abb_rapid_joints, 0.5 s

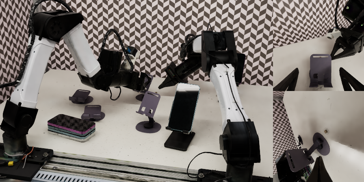R joints 16 150 133 -52 -47 28, 508 -28 53, 2 76 -65, -5 -65 -76, 0. L joints -31 116 51 51 -6 -1, 463 52 97, 88 -40 -25, -42 -91 -1, 85. Camera -780 -223 562, 90 21 -38, 22 -97 0
T_ROB_R: MoveAbsJ [16.4,150.1,132.7,-52.4,-46.5,28.1], vmax, fine, tool0;
T_ROB_R: g_MoveTo 0.0;
T_ROB_L: MoveAbsJ [-31.0,115.9,51.1,50.8,-5.7,-0.8], vmax, fine, tool0;
T_ROB_L: g_MoveTo 84.5;

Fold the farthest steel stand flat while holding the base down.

T_ROB_R: MoveAbsJ [18.0,153.1,132.6,-47.5,-45.8,30.3], vmax, fine, tool0;
T_ROB_L: MoveAbsJ [-30.8,123.5,58.6,49.5,-4.9,-0.6], vmax, fine, tool0;
T_ROB_L: g_MoveTo 85.3;
